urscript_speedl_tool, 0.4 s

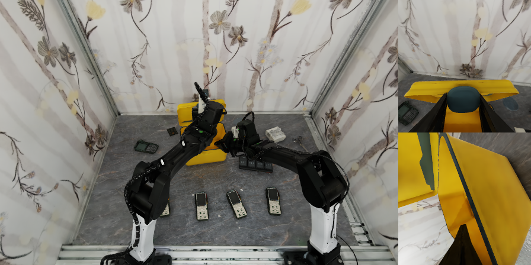R 70 778 564, -72 54 44, 46 84 -27, 0. L 4 625 642, -12 30 95, 99 1 12, 50. Camera 904, -1 78 63, 100 2 0

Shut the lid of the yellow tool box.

speedl(in_tool([-0.001, -0.077, -0.066, -0.03, 0.00, 0.01]), a=5) # right
rq_move(255) # right
speedl(in_tool([-0.047, 0.002, -0.066, -0.01, 0.07, 0.01]), a=5) # left
rq_move(127) # left
